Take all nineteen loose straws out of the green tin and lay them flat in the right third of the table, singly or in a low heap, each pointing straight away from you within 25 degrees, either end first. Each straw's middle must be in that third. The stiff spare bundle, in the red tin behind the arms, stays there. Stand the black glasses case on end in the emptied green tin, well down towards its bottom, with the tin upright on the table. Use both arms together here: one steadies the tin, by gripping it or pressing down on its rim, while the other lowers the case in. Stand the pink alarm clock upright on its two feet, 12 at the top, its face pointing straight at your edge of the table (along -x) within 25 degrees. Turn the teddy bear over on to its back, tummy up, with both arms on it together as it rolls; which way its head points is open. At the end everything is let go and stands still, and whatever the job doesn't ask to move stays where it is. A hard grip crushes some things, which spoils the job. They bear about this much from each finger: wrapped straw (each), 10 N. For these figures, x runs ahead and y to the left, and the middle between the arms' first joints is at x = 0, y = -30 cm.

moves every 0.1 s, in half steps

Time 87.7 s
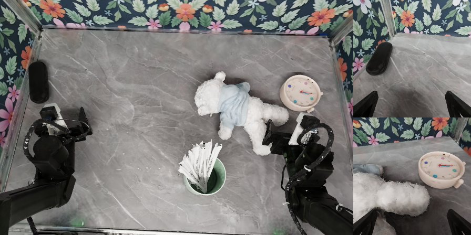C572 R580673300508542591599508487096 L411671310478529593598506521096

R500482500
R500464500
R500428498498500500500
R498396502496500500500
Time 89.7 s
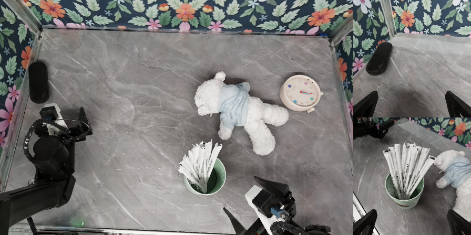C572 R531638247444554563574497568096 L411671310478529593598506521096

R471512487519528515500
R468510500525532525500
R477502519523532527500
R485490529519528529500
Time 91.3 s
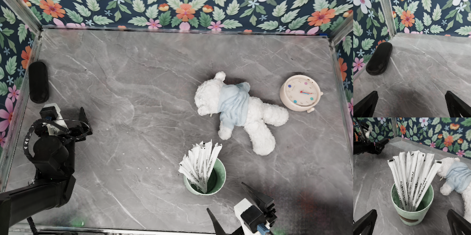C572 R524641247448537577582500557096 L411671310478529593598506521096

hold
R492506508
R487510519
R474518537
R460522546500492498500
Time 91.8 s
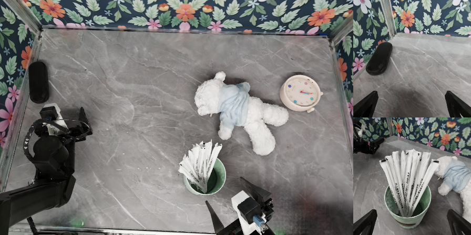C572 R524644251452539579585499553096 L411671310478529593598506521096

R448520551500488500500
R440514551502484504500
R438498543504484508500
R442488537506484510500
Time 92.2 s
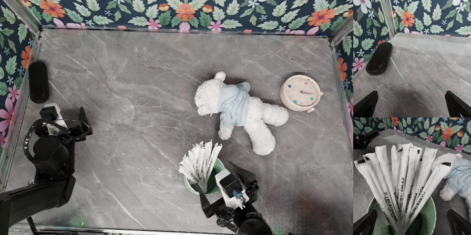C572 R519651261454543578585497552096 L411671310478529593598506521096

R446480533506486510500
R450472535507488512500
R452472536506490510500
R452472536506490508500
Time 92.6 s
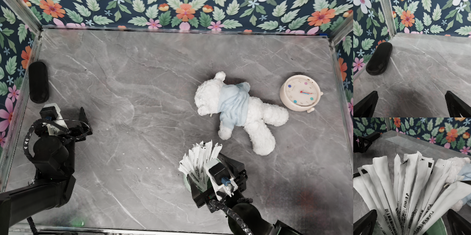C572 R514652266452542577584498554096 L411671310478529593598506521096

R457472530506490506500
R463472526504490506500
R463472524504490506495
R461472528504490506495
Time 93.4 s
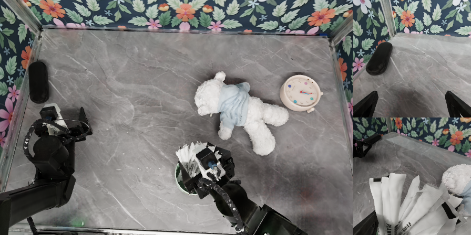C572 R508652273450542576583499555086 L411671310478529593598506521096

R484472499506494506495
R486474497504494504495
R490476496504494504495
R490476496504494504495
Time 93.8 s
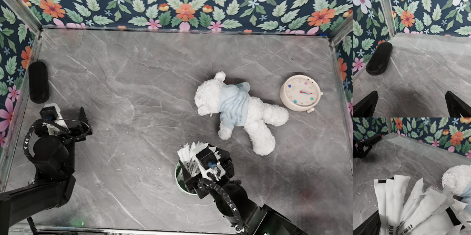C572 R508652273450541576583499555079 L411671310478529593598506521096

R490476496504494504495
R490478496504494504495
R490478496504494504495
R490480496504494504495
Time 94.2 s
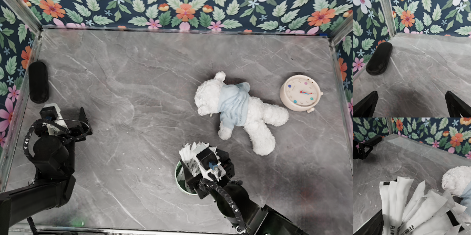C572 R508651273449540576583499556073 L411671310478529593598506521096

R490484496502496504495
R492488498502498502495
R494490498502498502495
R496496500500498502495
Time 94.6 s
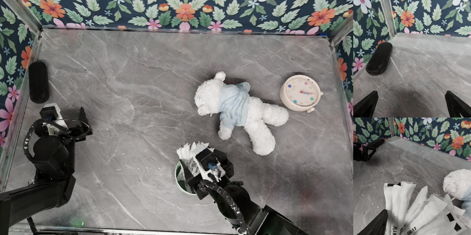C572 R506649273448539576582499557066 L411671310478529593598506521096

R498500500500500500495
R500500500500500500495
R500500502500500500495
R500500502500500500495
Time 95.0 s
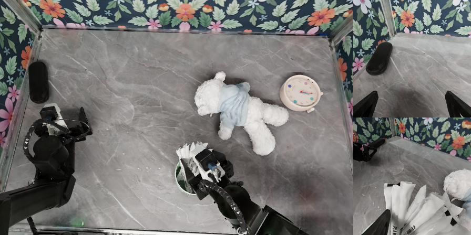C572 R506649273447539576582499557059 L411671310478529593598506521096

R500500502500500500495
R500500502500502500495
R500500502500502500495
R502500502500502500495
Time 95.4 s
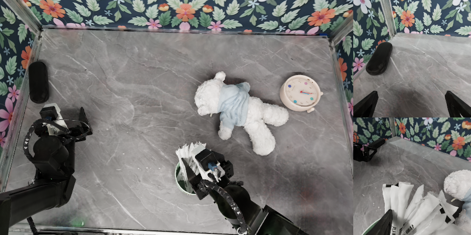C572 R506649273447539576582499557053 L411671310478529593598506521096

R502502500500502500495
R502502500500502500495
R502502500500502500495
R502502500500500500495
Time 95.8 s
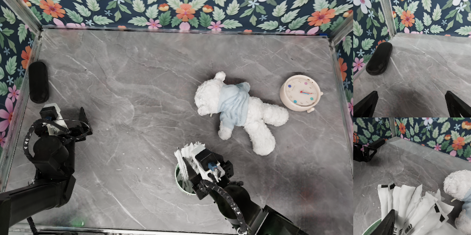C572 R506649273447539576582499557046 L411671310478529593598506521096

R502502500500500500495
R502504500500500500495
R502504500500500500495
R502504500500500498495
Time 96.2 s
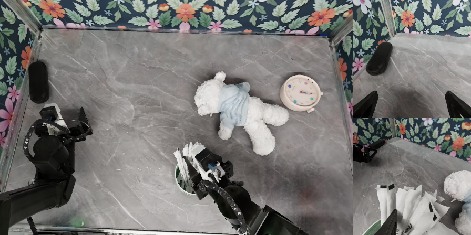C572 R506649273447538576582499557040 L411671310478529593598506521096

R502504500498500498495
R502506500498500498495
R502506500498500498495
R502506500498500498495
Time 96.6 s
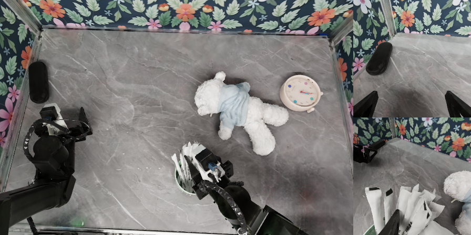C572 R506648273447538576582499557034 L411671310478529593598506521096

R502506500498500498495
R502506500498500498495
R502508498498500498495
R502508498498500498495
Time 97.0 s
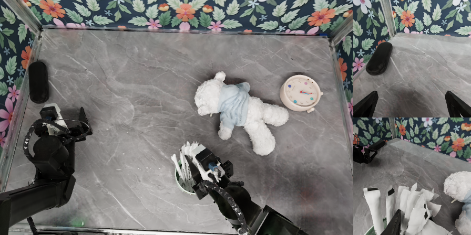C572 R506648273447538576582500557030 L411671310478529593598506521096

R502508498498500498495
R502508498498500496508
R502498500
R502490500
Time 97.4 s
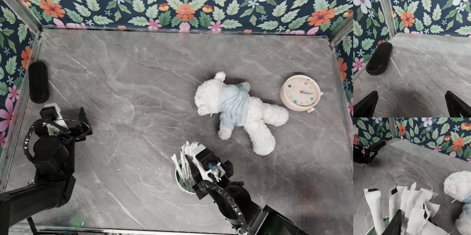C572 R506648273447538576582500557029 L411671310478529593598506521096

R500466502
R496442504
R492398508
R491364512504500504500
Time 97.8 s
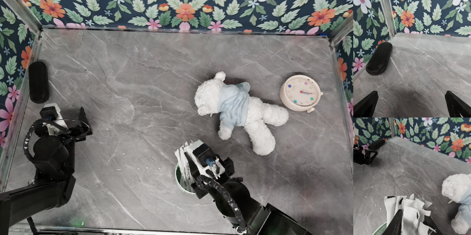C572 R505640274448541575582499557029 L411671310478529593598506521096

R491350512504500504500
R495356510
R496368508
R496380510496498494500
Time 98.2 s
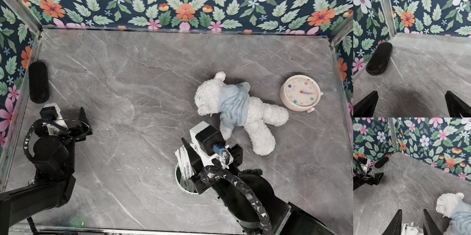C572 R503613277447536577583500556029 L411671310478529593598506521096

R493392510496498492500
R492398508494498492500
R494424504496498494500
R498446504496498494500
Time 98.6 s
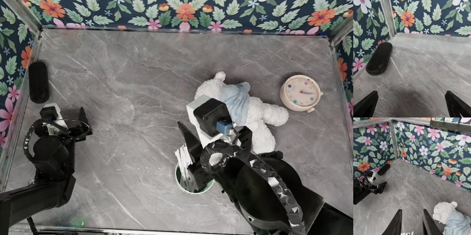C572 R502595278447536577582500557029 L411671310478529593598506521096

R502482502496498494500
R498498502496498494500
R496502500
R494496502
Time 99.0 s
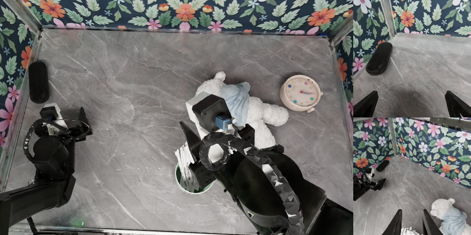C572 R502596278449541575582499557029 L411671310478529593598506521096

R494486502
R494482502504498506500
R494484502504498506500
R496488504
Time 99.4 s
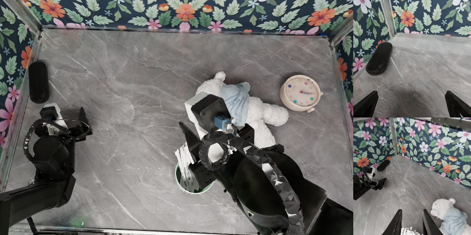C572 R502595278448541575582499557029 L411671310478529593598506521096

R496488504
R498490504
R498492502
R498496500
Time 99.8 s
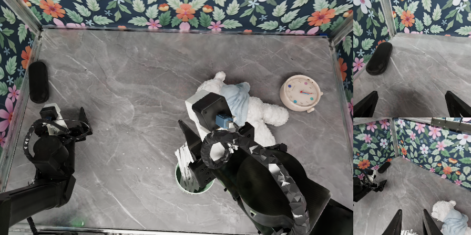C572 R502594279447539575582499558029 L411671310478529593598506521096

hold
hold
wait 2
R504520490500504498500
R509536480500510498500
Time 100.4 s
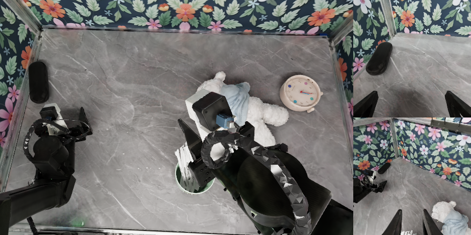C572 R501594279447538576582499557029 L411671310478529593598506521096

R520574455500518498500
R529598432498524500500
R540604422500528502524
R546596424502534506524
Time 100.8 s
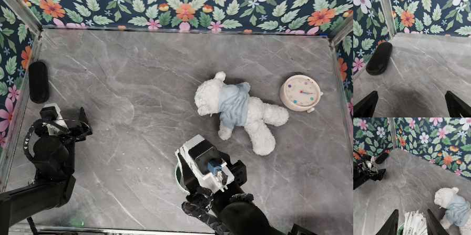C572 R503611266452542577584497554045 L411671310478529593598506521096

R549594430504538508540
R551598431504542508535
R551606441504546508532
R554612451506548506514
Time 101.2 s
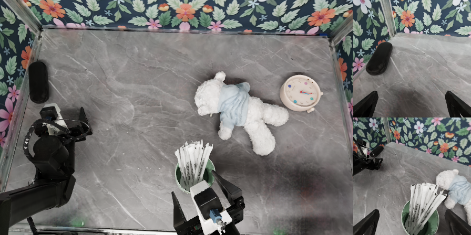C572 R506627252461541582590498544092 L411671310478529593598506521096

R547606486506540504506
R539600516506532502500
R528568535506522502500
R514536535506514504500
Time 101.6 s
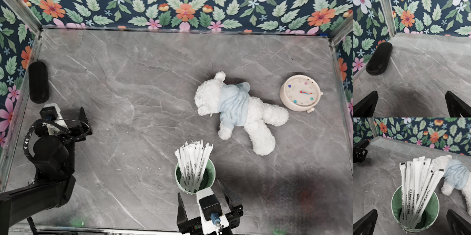C572 R510641253471540587595498532094 L411671310478529593598506521096

R505512524506508504500
R505508512504504500500
R508514504
R512518501502502492500
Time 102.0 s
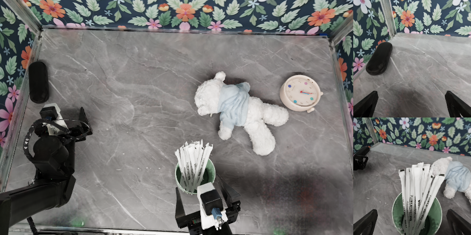C572 R508640255471537588595502531094 L411671310478529593598506521096

R514520501502502490500
R516520501502502490500
R514518501502502492500
R512510501502504494500
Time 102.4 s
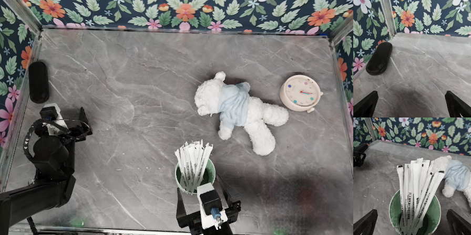C572 R509643254472538588595500531094 L411671310478529593598506521096

R508502502
R506498502
R504500502
hold
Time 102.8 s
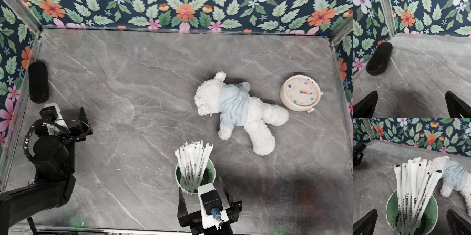C572 R510643255473538589596498530094 L411671310478529593598506521096

hold
hold
hold
hold
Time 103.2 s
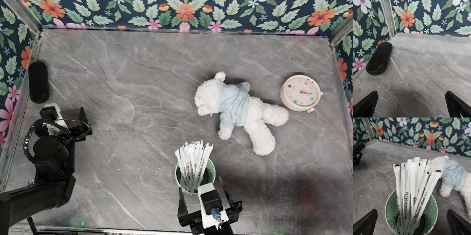C572 R511643255474538589596497529094 L411671310478529593598506521096

hold
R497504512
R493510522500502502500
R488520543500506502500
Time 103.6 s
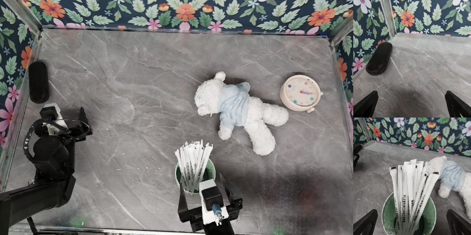C572 R511643258477537590597498526094 L411671310478529593598506521096

R481532555498506500500
R477528555
R472518549498496504500
R470504542500490506500
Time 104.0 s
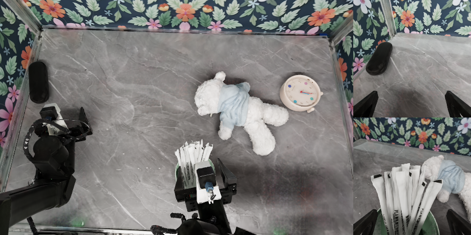C572 R510648267483538591598496520094 L411671310478529593598506521096

R468502542500490506500
R472502533500488504500
R471500527500488504500
R471494525500488506495
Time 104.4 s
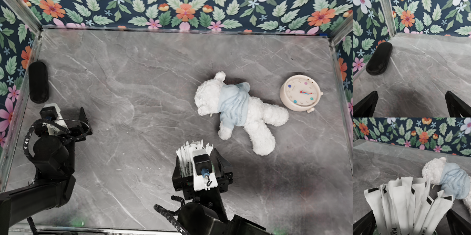C572 R509649273483539591598496520094 L411671310478529593598506521096

R469492530500490506495
R469490528500490506495
R467486526500490508495
R469480514502490508495
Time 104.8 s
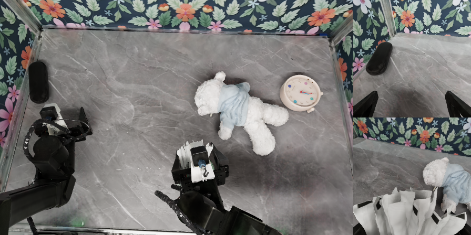C572 R508651277483540590598495521087 L411671310478529593598506521096

R472482505502490508495
R476484497502492508495
R478484495502492508495
R480486495502494508495
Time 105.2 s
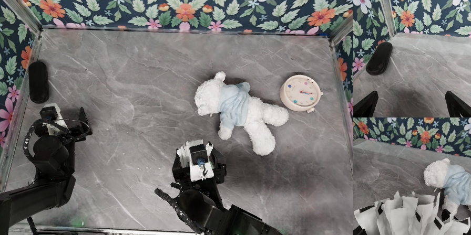C572 R508650277482540590598496521080 L411671310478529593598506521096

R480486493502492506495
R482486493502492506495
R482486495502494506495
R482486495502494506495
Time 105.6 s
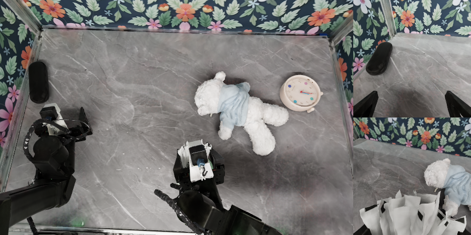C572 R507650277482540590598496521074 L411671310478529593598506521096

R484486495502494506495
R484486497502494506495
R486488497502494506495
R488488499500496506495
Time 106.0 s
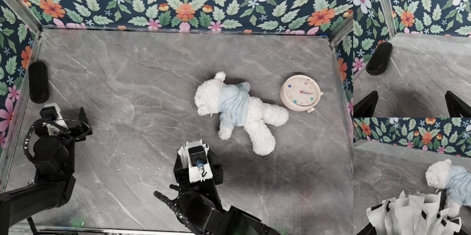C572 R506650276481539590597497522067 L411671310478529593598506521096

R490490498500496504495
R494492498500498504495
R496496498500498502495
R498496500500498502495
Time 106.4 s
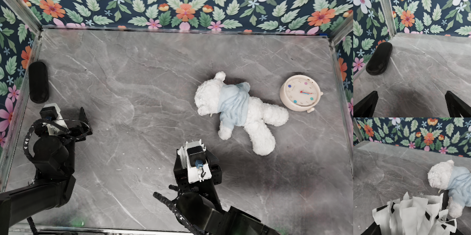C572 R505649276479539590597498524060 L411671310478529593598506521096

R500496500500500500495
R500496500500500500495
R502498500500500500495
R502500500500500500495
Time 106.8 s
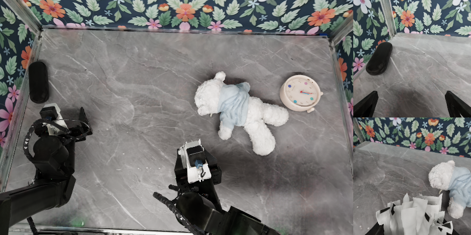C572 R505649276478538590597499524054 L411671310478529593598506521096

R504500500500500500495
R504502500500502498495
R504504500500502498495
R502504500500502498495
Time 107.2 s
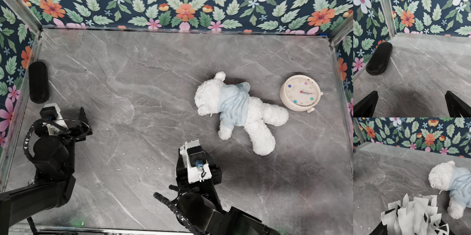C572 R505648276478538590597499524047 L411671310478529593598506521096

R502504500500502498495
R504504500500502498495
R502504500500500498495
R502504500500500498495
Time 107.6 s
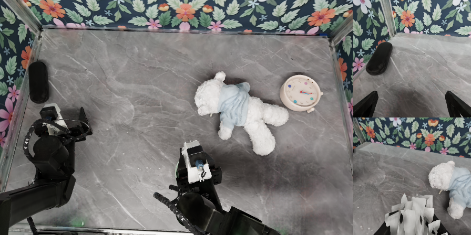C572 R505648276478538590597499524040 L411671310478529593598506521096

R502504500500500498495
R502504500500500498495
R502504500
R502504500
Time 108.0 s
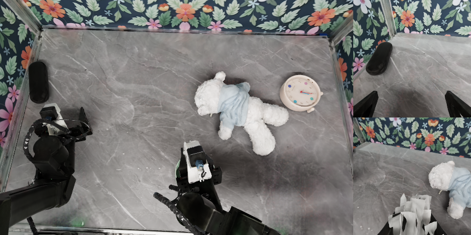C572 R505648276478538590597499524035 L411671310478529593598506521096

R502504500
R502504500
R502504500500500498495
R502504500500500500495
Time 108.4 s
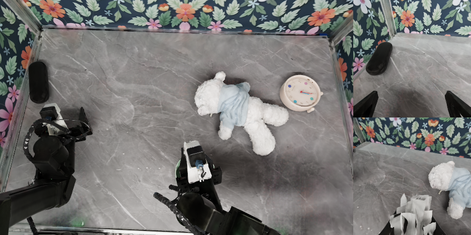C572 R505648276478538590597499524032 L411671310478529593598506521096

R502504500500502500495
R502504500498502500495
R502504500498500500495
R502504500498500500495
